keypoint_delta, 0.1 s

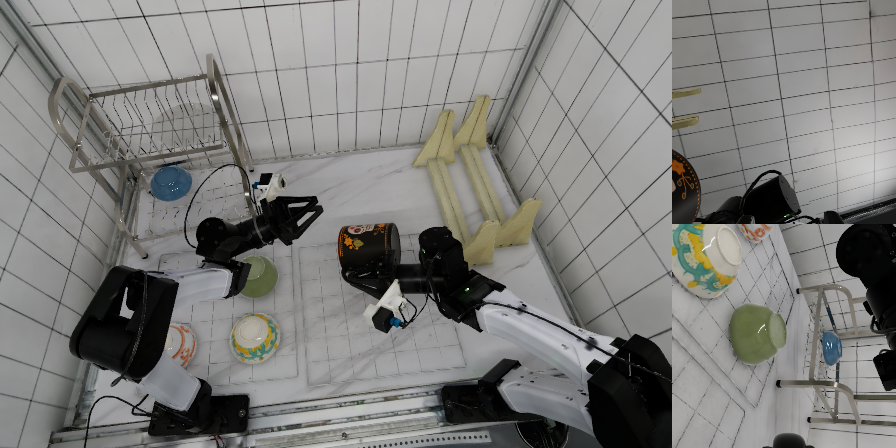R 20 679 315, -93 33 15, -26 -90 35, 14. L -59 576 420, 92 -26 28, -22 -96 -16, 30. Camera 864, -2 83 55, 100 3 0

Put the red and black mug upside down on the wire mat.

R488482488522530512522558502 L500521499508524508501517494
